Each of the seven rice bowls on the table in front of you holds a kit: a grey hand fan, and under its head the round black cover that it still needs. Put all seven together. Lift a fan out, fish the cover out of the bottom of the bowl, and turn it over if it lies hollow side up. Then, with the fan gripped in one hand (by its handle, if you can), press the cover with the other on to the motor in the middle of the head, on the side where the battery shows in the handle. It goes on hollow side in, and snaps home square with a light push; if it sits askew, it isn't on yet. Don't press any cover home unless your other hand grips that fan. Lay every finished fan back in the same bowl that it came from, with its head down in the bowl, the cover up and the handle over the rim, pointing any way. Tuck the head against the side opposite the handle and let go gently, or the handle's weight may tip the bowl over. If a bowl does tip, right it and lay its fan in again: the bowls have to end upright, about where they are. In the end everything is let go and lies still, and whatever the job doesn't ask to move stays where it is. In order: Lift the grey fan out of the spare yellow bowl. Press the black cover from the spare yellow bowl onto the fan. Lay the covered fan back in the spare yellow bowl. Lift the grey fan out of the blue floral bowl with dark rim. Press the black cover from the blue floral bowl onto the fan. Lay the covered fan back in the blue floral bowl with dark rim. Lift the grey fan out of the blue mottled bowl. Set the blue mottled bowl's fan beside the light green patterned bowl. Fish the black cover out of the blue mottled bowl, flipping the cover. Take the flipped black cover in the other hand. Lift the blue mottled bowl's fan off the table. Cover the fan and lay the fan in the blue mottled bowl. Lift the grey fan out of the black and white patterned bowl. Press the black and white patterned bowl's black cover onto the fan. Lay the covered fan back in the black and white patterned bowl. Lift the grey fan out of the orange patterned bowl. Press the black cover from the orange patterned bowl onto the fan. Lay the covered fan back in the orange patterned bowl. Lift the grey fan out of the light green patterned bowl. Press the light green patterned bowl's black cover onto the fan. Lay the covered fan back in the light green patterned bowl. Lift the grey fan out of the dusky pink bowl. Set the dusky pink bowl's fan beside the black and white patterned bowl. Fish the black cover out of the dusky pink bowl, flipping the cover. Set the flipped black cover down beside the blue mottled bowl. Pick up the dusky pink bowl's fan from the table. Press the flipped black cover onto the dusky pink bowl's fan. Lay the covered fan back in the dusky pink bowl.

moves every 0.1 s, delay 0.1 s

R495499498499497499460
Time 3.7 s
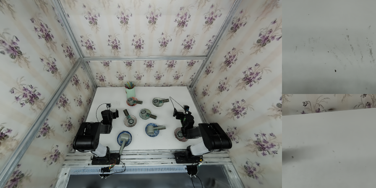C549 R591697376506522597600506493090 L433706377486543589599506513091

R490497495498494499460
R479494490496488497479
R470493486494483496500
R461496482491478494500
R456502479488476493500
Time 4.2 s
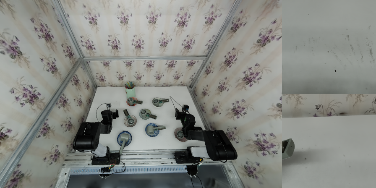C549 R586692373497521598600504503050 L433706377486543589599506513091

R455506478486474492500
R454504479486474492500
R455501480487474492500
R454499479487474492500
R455499477487474492500
